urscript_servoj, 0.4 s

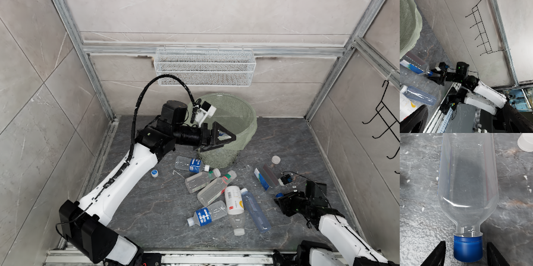R joints -8 56 15 -15 -20 -27, 237 -283 33, 57 26 -78, 41 -91 -1, 49. L joints -30 86 87 -29 54 -41, 278 -10 375, 5 -96 -27, -42 -26 87, 89. Camera -115 74 874, 65 -1 -76, 0 -100 1
servoj([-0.1464, 0.9758, 0.2658, -0.2607, -0.3530, -0.4678]) # right
rq_move(120) # right
servoj([-0.5210, 1.4927, 1.5265, -0.5053, 0.9393, -0.7225]) # left
rq_move(9) # left

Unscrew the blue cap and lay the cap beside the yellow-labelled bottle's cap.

servoj([-0.1372, 1.0180, 0.2412, -0.1589, -0.3475, -0.4358]) # right
servoj([-0.5210, 1.4926, 1.5265, -0.5053, 0.9383, -0.7239]) # left
rq_move(5) # left
